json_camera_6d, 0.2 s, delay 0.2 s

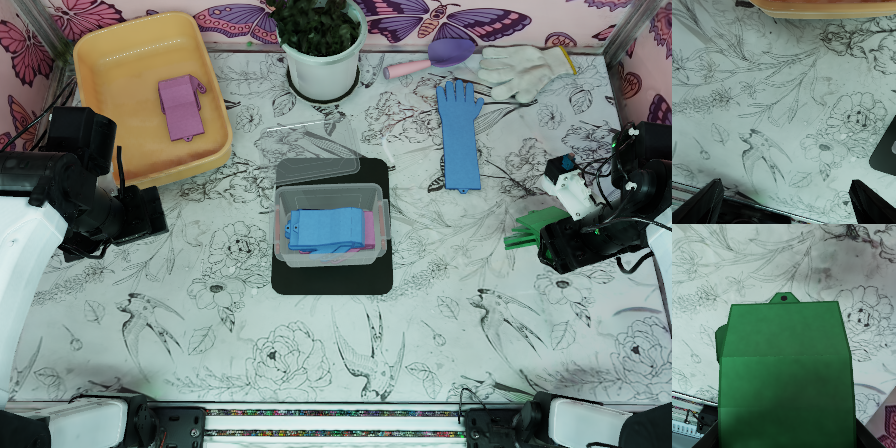R 335 37 740, -7 28 96, 94 -30 16, 64. L -304 13 737, -6 23 97, 94 -31 13, 91. Camera 864, 1 -38 -93
{"right": {"position": [0.335, 0.037, 0.740], "rotation": [-0.329, -0.913, 0.242, 0.942, -0.298, 0.157], "gripper": 0.064}, "left": {"position": [-0.304, 0.013, 0.737], "rotation": [-0.331, -0.923, 0.197, 0.942, -0.310, 0.130], "gripper": 0.091}}

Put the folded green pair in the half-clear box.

{"right": {"position": [0.278, 0.009, 0.711], "rotation": [-0.520, -0.847, 0.105, 0.844, -0.492, 0.214], "gripper": 0.051}, "left": {"position": [-0.304, 0.013, 0.737], "rotation": [-0.331, -0.923, 0.197, 0.942, -0.311, 0.128], "gripper": 0.091}}
